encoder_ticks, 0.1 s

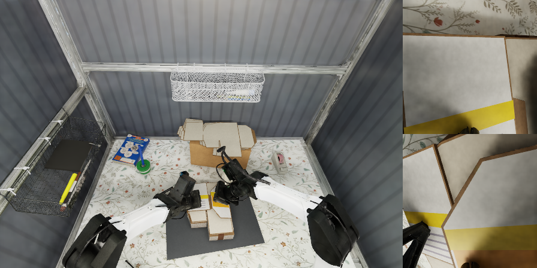R joints 39 107 76 -33 -18 53, 307 19 102, 11 52 -84, -13 -83 -53, 0. L joints -32 86 44 -11 3 -41, 310 103 83, 49 -36 -80, 3 -90 43, 0. Camera -84 62 902, 69 3 -72, 4 -100 0
2487,3266,2917,1677,1839,2652,0,1685,3022,2551,1920,2077,1577,0

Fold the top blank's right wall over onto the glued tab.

2489,3262,2881,1712,1879,2673,0,1685,3026,2550,1889,2081,1581,0
